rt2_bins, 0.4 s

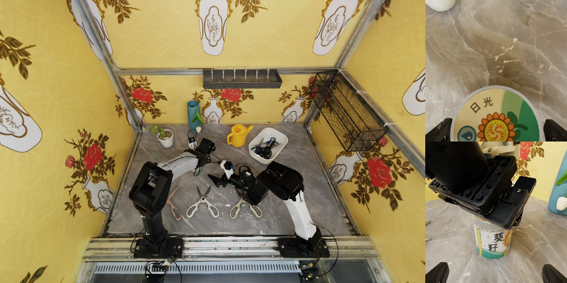R 345 64 85, 54 84 -2, 84 -54 -1, 86. L 406 170 90, 57 22 -80, 34 -94 -2, 86. Camera -126 69 888, 63 1 -77, 0 -100 -1

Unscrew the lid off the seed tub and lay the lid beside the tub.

0 128 128 128 128 128 128 0 127 127 128 119 151 126 0
